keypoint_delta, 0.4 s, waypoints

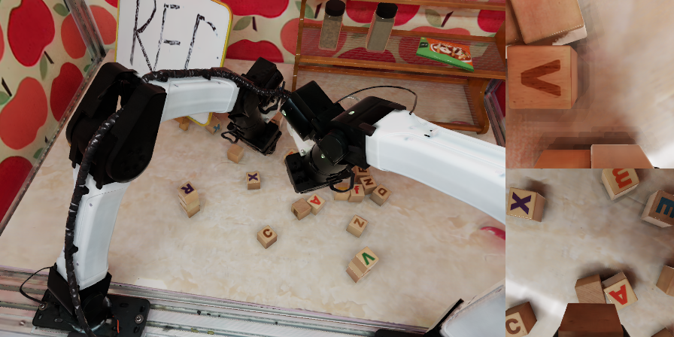R 100 568 372, -11 94 32, 95 0 32, 29. L 14 665 540, 21 94 26, 78 0 -62, 59. Camera 695, 0 82 57, 100 0 0

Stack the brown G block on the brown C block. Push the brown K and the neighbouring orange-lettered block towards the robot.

R473489441495497493467498500 L499504496491501507510501492
